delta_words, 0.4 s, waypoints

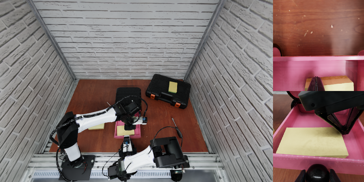R -47 785 222, -9 37 93, 100 -1 10, 31. L -5 774 313, 35 94 2, 0 2 -100, 0. Camera 882, 1 78 63, 100 -1 0

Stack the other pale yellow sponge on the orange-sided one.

R right 0 tipaway 0 close 10 L left 15 up 10 away 5 tipnear 2 tipleft 3
